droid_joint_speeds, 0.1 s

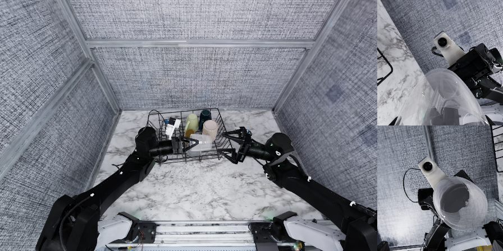R joints 17 68 35 38 -58 105, 262 -69 299, 26 97 2, -17 6 -98, 88. L joints -21 74 40 28 55 -56, 274 45 281, 22 -97 -7, -46 -17 87, 68. Camera -61 65 795, 64 0 -77, 0 -100 0

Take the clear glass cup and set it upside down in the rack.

[0.00, 0.00, 0.00, 0.00, 0.00, 0.00, 0.08, 0.00, 0.00, 0.02, -0.01, -0.04, 0.00, 0.72]
